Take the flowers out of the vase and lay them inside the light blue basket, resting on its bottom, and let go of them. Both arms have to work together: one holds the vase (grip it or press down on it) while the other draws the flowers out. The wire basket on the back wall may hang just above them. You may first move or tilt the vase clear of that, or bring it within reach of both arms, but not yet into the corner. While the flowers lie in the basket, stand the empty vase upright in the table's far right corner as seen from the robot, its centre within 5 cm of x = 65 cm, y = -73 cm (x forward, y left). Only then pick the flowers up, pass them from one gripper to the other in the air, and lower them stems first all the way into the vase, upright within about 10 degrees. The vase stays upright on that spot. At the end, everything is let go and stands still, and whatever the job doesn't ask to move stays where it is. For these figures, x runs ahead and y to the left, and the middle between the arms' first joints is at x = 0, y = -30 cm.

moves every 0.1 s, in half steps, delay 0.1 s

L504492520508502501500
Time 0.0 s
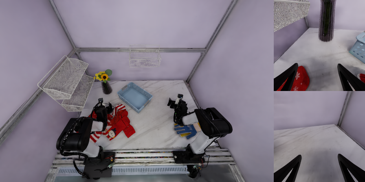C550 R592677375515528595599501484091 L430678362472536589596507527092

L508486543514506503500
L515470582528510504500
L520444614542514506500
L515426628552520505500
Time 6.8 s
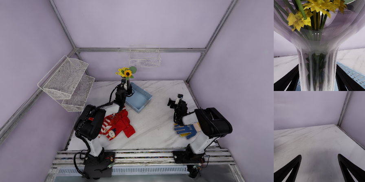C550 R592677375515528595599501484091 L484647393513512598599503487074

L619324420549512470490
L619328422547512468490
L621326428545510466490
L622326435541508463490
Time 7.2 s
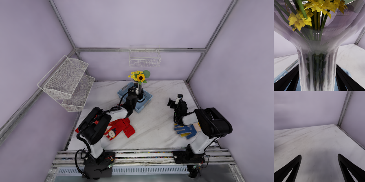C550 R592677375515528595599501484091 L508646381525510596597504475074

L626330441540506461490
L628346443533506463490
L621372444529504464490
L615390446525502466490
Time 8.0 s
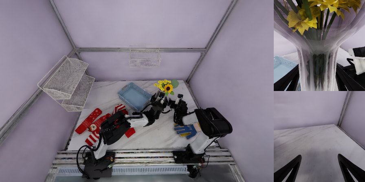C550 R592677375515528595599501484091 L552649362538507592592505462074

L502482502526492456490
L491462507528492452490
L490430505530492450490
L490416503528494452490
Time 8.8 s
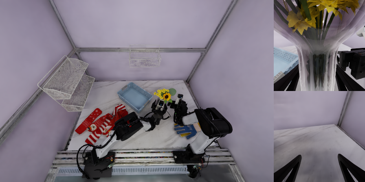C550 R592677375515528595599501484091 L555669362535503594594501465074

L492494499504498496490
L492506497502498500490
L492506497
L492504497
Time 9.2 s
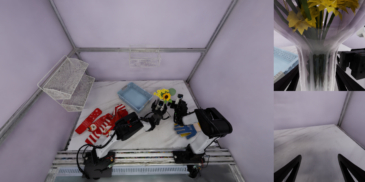C550 R592677375515528595599501484091 L555669362535502594594501465074

L492504499
L492504499
L492504499
L492504497
L494504497
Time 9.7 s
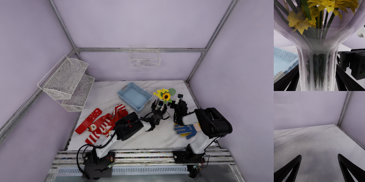C550 R592677375515528595599501484091 L554669362535502594594500465074

L494504499
L496504502
L496504500
L498504500
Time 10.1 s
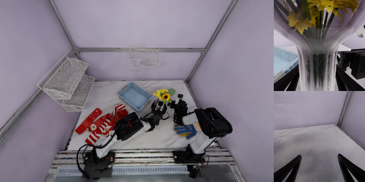C550 R592677375515528595599501484091 L554669362534501594594500466074

hold
L498504502
hold
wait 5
L500504500498500504518
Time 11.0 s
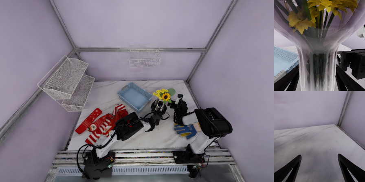C550 R592677375515528595599501484091 L554669362534501594594500466074

L500502500498500504518
L502504500498500504517
L504498498
L504492498501504494500
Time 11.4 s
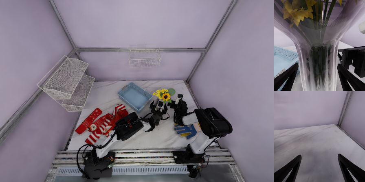C550 R592677375515528595599501484091 L553670362533503594594504467091

L504490498501504492500
R496498496500492500500 L498488478501502492500
R491496489502486500500 L490486457501502494500
R482492480502472500500 L480480436501502492500
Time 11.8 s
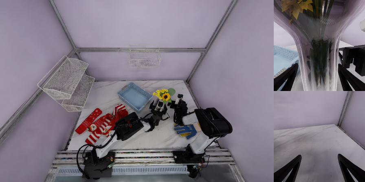C550 R592677375514528595599501485091 L552673361533504594594505467091

R478482476506462501500 L479456422505502488500
R470466473512452501500 L471420437504508480500
R460456472516444501500 L463396459500514476500
R450456470516438501500 L457374484492532477500
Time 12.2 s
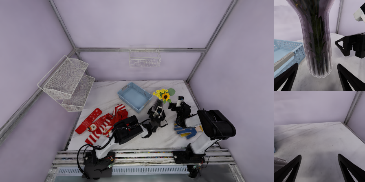C550 R590679370498531595600503501091 L548676350536509593592509463091

R447458467516434501500 L460368500483548482500
R445458465518432502500 L471378513478560494500
R443462459516432501500 L489398513476568504500
R442464455516430501500 L506426505473576514500
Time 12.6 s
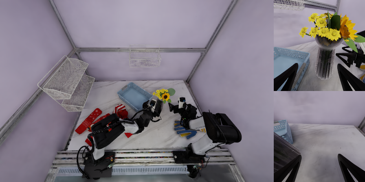C550 R586676366472527592596505528091 L538655352552511585585500448091

R442464451516428501500 L516442497470582519500
R444472447516428503500 L518436496472584520500
R444474447514428503500 L515422491474584520500
R448472451514432503500 L512418483477582516500
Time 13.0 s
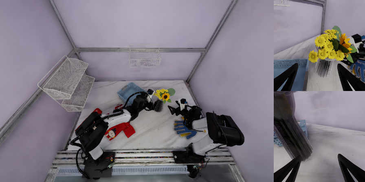C550 R580673360445521581583505556091 L537645359574526562565496424091

R454476456514436503500 L508420477477580514500
R462482458512444505500 L504446472479570514500
R469486461510452505500 L504478472479560514500
R477492470506462505500 L501506468479546514500
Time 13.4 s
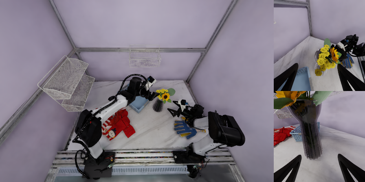C550 R574669354424514563564502577091 L537629363588532535539494408091

R482494476504470504500 L501506470483536509500
R489496485502480504500 L498498474490524503500
R495500490500488504500 L498488480496516500500
R499500494500494502500 L499482488500512498500
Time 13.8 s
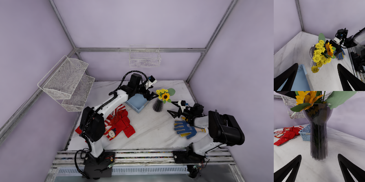C550 R572668351416512553554501584091 L537632360590540519526487404091

L501478494502508496500
L500474498503506494500
L500476498503506494500
L500478500503504494500
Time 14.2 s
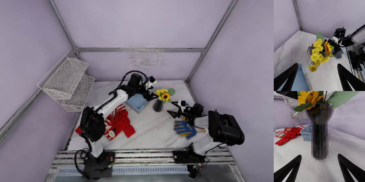C550 R571668351416511552553501585091 L537631359590541516523486404091

L502486500
L502494498
hold
hold
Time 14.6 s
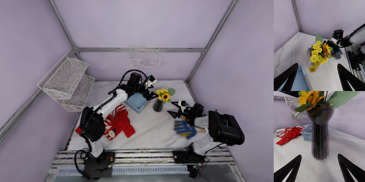C550 R572668350415511552552501585091 L537629359591539515521486403091

hold
hold
R489500509500500502500 L512504503
R478500516 L524510506
R470498523503500506500 L541520512502502500495
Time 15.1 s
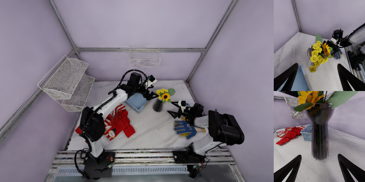C550 R571669351415511551552502585091 L537629359591539515521486403091

R465492527507502507500 L551528517502500500494
R465488531509504509500 L561528513502500500493
R465480535513506509500 L563526512
R452474544515506509500 L557516513502498500495
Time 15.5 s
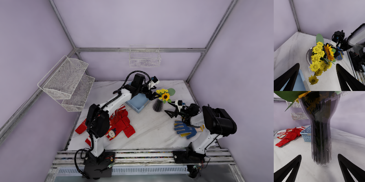C550 R566671353413509549550504587091 L544635361591539512519486403084

R439474551515506511500 L553512513
R439474549511508509500 L541508512
R448476544507510507500 L535508509
R475478530506512505500 L524506506
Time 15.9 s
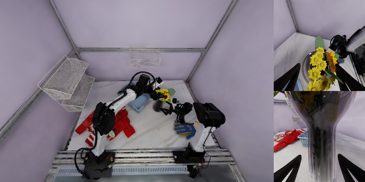C550 R556670359412504547547502588091 L551637363591539512518486403080

R492486521504512504500 L516502505
R501492512502510504500 L510500503
R501494508500508502500 L508500503
R501492506500506502500 L508500503
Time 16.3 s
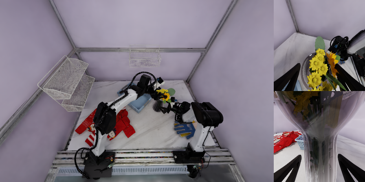C550 R554669362413502550550501587091 L553638363591539512519486403080

R501492506502506502500 L508500503
R500492504 L508500501
R498492502 L506500501
R498496500
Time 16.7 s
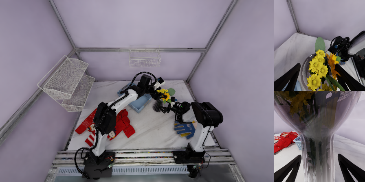C550 R554669363415502552552501585091 L553638363591539513520487403080

R498498498
hold
hold
hold
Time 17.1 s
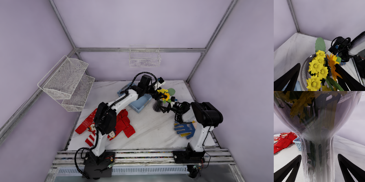C550 R554668363415501552552501585091 L554638363591539514521487403080

hold
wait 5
R498500498498498500460 L500500500500500500460
R498500498500498500460 L500500500500500500460
R500500500500500500460 L500500500500500500460
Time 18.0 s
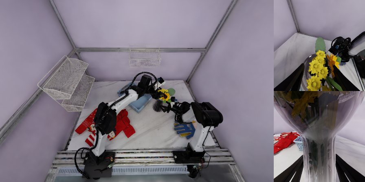C550 R554668362414501552552501586073 L554638363591539514521487403051

R500500500500500500460 L500500500500500500460
R500500500500500500460 L500500500500500500470
L500500500500500500472
L500500500500500500472
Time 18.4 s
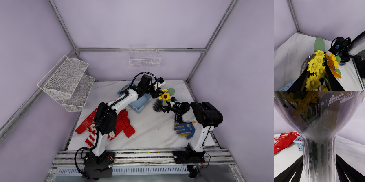C550 R554668362414501552552501586073 L554638363591539514521487403029

L500500500500500500472
L496486496496500502490
L493474491492500505490
L491430489492500503490
L487394487494502499490
L481366484501502490490
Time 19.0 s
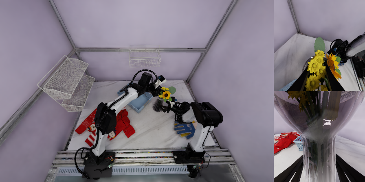C550 R554668362414501552552501586073 L554631364591539514521486403029

L476358480503502484490
L463370469504504480490
L447358465508504475490
L430350456510504473490
